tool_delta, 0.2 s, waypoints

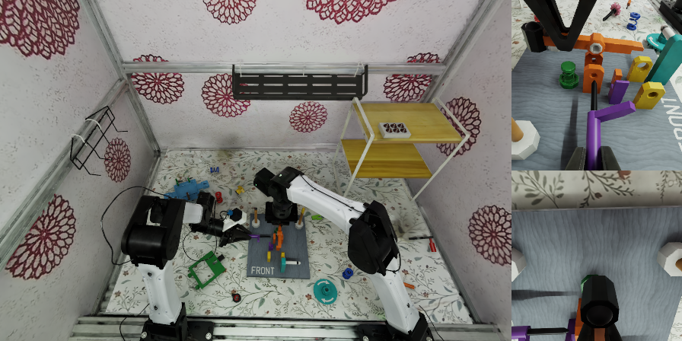R 76 748 390, 1 100 1, 100 -1 -7, 10. L -37 779 363, 92 38 -9, -5 -11 -99, 10. Camera 833, -1 76 65, 100 1 0

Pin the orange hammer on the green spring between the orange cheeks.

R501494503502501498490 L500500500500500500490
